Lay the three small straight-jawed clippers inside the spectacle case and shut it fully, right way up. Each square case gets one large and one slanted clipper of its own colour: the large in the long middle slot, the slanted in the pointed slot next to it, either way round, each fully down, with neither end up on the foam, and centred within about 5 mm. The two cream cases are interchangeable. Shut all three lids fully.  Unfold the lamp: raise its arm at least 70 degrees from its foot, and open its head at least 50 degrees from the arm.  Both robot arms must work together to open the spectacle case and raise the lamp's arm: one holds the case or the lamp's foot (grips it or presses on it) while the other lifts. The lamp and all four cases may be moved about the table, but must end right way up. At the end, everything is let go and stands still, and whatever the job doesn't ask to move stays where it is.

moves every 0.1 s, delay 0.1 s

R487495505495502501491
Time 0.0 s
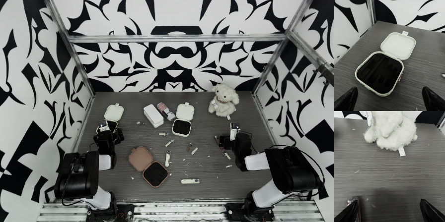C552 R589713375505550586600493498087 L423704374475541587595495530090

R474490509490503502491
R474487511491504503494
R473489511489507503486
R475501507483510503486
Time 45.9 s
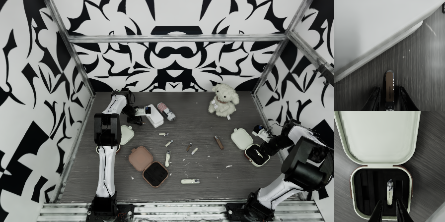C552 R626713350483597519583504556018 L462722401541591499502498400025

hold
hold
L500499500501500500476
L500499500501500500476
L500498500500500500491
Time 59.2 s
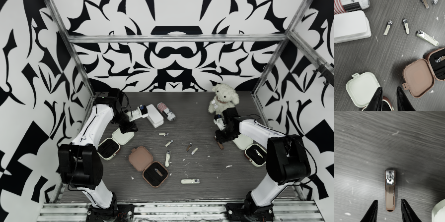C552 R575714368492597524595500531032 L463682365538591514540498408018

hold
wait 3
R501506500
R502510500
R502514500500501500500
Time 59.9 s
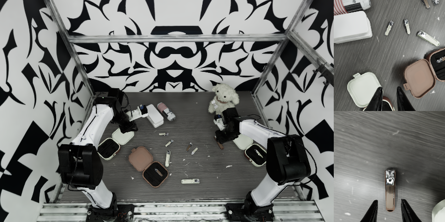C552 R575715367493597524595500531032 L463682365538591515540498408018

R502513502
R501513504
R501513504
R501515504
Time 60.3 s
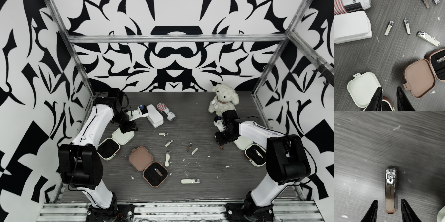C552 R575717367492596525595500531032 L463682365538591515540498408018

R501517503
R500516503
R500514502
R500511502
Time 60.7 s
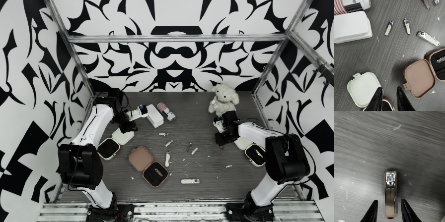C552 R575719367492596526595499531032 L463682365538591515540498408018

R501510501
R501510501
R501510500
R501508500
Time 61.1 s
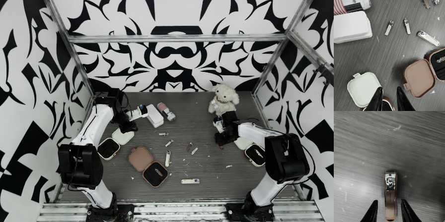C552 R575720367492596525595500531032 L463682365538591515540498408018

R500505500
hold
hold
hold
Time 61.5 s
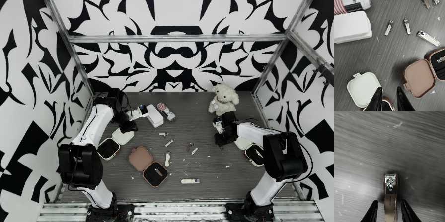C552 R575721367492597525595500531032 L463682365538591515540498408018

hold
hold
R500500500499500500467
R500500500500500500467
R500500500500500500484
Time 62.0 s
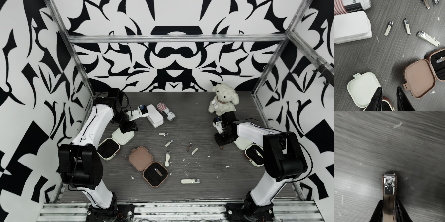C552 R575721367493597525595499531016 L463682365539591515540498408018

R500500500500500500484
R500500500500500500484
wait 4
R496485498
R492470496500499500490
R480469489500497500490
R467470485502495500490
R459475481502494501490
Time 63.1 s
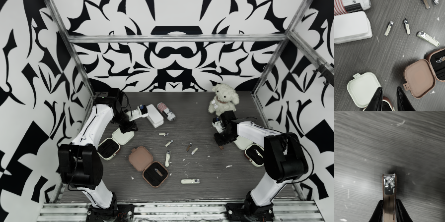C552 R569717364492597522594499535017 L463682365539591515540498408018

R471482486502496501490
R474487486502498501490
R472488484502498501490
R464488480502496500490
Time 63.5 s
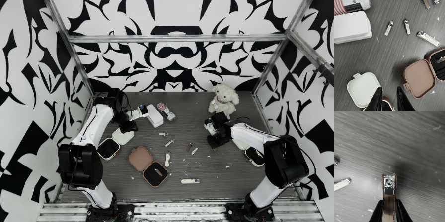C552 R559716359491597521592500540017 L463682365539591515540498408018

R471488483502496501490
R473489484502497501490
R472488484503498501490
R466488480503497501490
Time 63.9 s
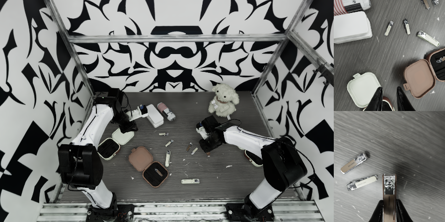C552 R550715354490597521590500544017 L463682365539591515540498408018

R471488484503497501490
R473488485503498501490
R471487486503498501490
R464487483503496501490
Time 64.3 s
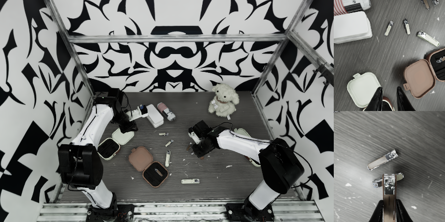C552 R541715347489597520587500549017 L463682365539591515540498408018

R469487488503497502490
R469488491503498502490
R468491489502498501490
R461492485502496500490
